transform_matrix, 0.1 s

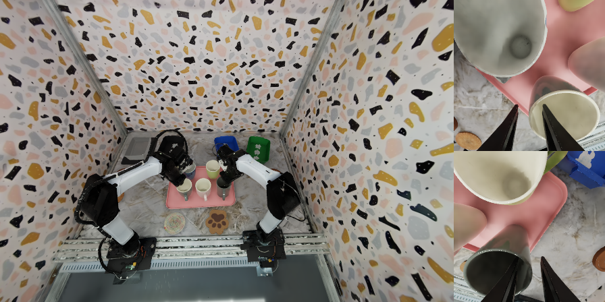R 274 -155 109, 17 4 -98, 50 -86 5, 34. L 278 112 103, 16 -9 -98, -67 -74 -5, 35. Camera -180 -62 891, 64 -9 -76, -8 -100 5
right matrix: 0.846 0.504 0.175 0.274 0.505 -0.862 0.041 -0.155 0.171 0.054 -0.984 0.109; gripper: 0.034
left matrix: 0.724 -0.671 0.164 0.278 -0.666 -0.740 -0.087 0.112 0.180 -0.046 -0.983 0.103; gripper: 0.035

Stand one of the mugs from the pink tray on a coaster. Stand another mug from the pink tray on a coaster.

right matrix: 0.851 0.498 0.168 0.273 0.500 -0.865 0.035 -0.157 0.163 0.055 -0.985 0.101
left matrix: 0.731 -0.665 0.152 0.277 -0.663 -0.745 -0.076 0.114 0.164 -0.046 -0.985 0.091; gripper: 0.034
